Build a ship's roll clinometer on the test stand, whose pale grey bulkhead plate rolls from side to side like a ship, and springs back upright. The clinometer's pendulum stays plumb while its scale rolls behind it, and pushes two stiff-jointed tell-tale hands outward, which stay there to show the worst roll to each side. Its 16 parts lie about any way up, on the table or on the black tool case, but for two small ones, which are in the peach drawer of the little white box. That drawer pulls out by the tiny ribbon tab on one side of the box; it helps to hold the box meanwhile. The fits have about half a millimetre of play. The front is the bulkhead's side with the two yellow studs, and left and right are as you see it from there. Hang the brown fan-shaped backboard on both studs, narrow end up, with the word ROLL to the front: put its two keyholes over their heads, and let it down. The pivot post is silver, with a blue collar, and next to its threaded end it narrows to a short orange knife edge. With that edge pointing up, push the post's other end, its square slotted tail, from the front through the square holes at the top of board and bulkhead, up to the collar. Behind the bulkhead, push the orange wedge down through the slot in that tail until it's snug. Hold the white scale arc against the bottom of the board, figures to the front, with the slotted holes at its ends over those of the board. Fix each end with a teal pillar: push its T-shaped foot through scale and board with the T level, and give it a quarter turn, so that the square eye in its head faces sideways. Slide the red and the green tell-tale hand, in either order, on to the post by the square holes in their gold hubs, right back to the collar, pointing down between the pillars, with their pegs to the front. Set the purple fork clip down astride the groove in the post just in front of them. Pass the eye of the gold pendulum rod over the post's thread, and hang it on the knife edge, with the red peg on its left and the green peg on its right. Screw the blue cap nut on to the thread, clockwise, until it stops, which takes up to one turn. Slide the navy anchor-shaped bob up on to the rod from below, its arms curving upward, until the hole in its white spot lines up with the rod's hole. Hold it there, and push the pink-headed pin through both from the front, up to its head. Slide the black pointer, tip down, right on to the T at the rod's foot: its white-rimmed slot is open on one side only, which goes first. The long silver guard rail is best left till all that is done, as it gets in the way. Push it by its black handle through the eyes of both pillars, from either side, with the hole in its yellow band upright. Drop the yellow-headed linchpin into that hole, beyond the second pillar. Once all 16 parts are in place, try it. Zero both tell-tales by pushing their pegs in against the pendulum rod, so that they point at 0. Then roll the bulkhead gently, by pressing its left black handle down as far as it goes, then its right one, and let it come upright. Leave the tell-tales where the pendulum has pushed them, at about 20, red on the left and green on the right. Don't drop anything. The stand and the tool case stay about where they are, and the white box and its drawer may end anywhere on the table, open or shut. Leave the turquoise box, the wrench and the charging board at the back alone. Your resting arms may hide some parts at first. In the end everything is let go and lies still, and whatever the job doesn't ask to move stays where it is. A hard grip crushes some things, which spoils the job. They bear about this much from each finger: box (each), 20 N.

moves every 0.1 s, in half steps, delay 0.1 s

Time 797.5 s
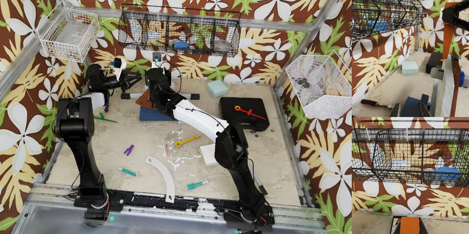C556 R485639413499507600600500501016 L463661417595500532532497405022

hold
R500500500
R500502500
R500506502
R500512502
R500518504
R500522504
R500520504
R500520502
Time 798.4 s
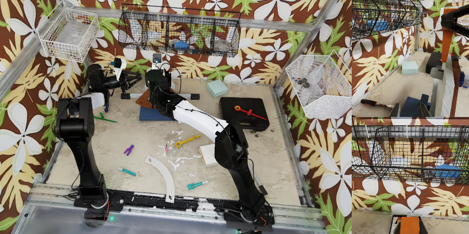C556 R486642413499507600600500501016 L463661417595500532532497405022

R498516502
R498512502
R498506502
R500504500
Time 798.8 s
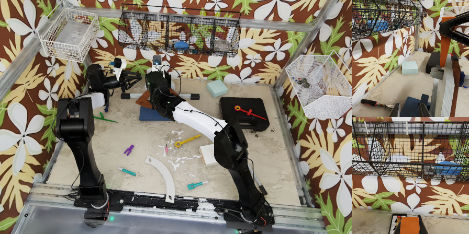C556 R485643414499507600600500501016 L463661417595500532532497405022

R500506500
R500506500
hold
hold
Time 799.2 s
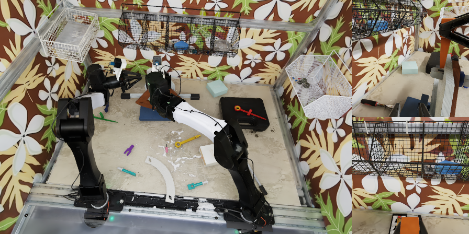C556 R485644414499507600600500501016 L463661417595500532532497405022

hold
hold
hold
hold
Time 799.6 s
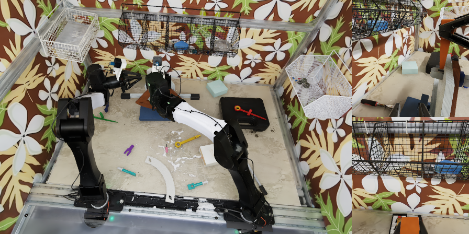C556 R486644414499507600600500501016 L463661417595500532532497405022

R496500498
R492500497500498500490
R492500497
R490500497
R490500497
R490500497
R490500497
R490500497
R492500499
R496498498
R498492500
R500490500
